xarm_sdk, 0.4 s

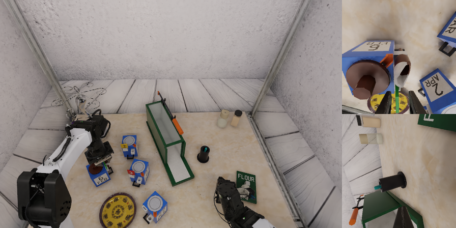R 268 -244 87, 88 -9 -46, -46 6 -89, 0. L 343 269 127, 3 -1 -100, 53 -85 3, 22. Camera -75 5 863, 69 -4 -72, -4 -100 2
right.set_servo_cartesian([268.0, -243.8, 87.1, -117.3, 0.8, -96.0])
right.set_gripper_position(0)
left.set_servo_cartesian([343.4, 269.3, 127.3, 178.4, -1.2, 32.2])
left.set_gripper_position(202)

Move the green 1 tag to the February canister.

right.set_servo_cartesian([268.0, -243.8, 87.2, -117.3, 0.8, -95.9])
left.set_servo_cartesian([337.8, 269.2, 120.9, 179.4, -0.4, 31.7])
left.set_gripper_position(200)
